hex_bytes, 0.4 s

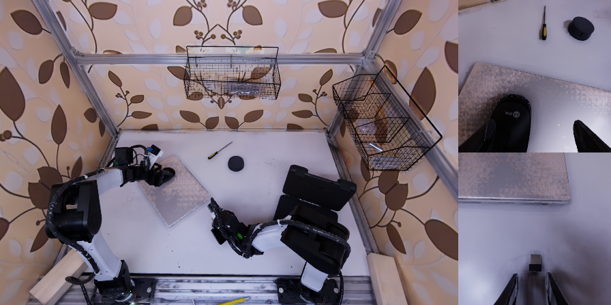R -57 869 357, -47 67 57, 77 -1 64, 25. L -283 804 554, 61 62 49, 73 -20 -66, 78. Camera 893, -1 77 63, 100 1 0

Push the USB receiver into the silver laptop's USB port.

800800800800800800B7D84E8F28769004F568497F
